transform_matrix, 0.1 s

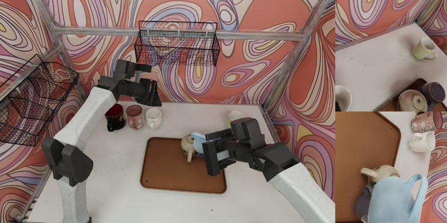R 288 -171 233, 51 49 -71, 71 22 66, 65. L 456 75 268, 49 -66 -56, -59 -73 34, 40. Camera -85 -11 790, 69 5 -72, 6 -100 -1
right matrix: -0.482 0.714 0.507 0.288 0.845 0.225 0.486 -0.171 0.233 0.663 -0.712 0.233; gripper: 0.065
left matrix: 0.640 -0.589 0.494 0.456 -0.162 -0.732 -0.662 0.075 0.751 0.343 -0.564 0.268; gripper: 0.040

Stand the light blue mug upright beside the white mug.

right matrix: -0.528 0.576 0.624 0.292 0.803 0.098 0.588 -0.171 0.277 0.812 -0.514 0.276; gripper: 0.024
left matrix: 0.704 -0.557 0.440 0.427 -0.052 -0.659 -0.751 0.041 0.708 0.506 -0.493 0.297; gripper: 0.039
